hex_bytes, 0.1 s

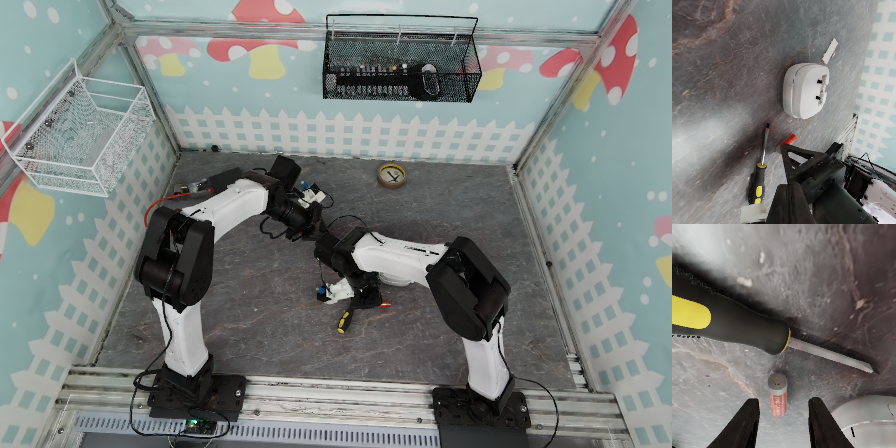R 105 838 355, 28 96 2, -6 -1 100, 30. L -2 741 473, 75 66 -10, 65 -75 -6, 2. Camera 875, 2 82 57, 100 -2 0

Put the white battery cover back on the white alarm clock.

6E68547CC854856911419800800800800800800F55
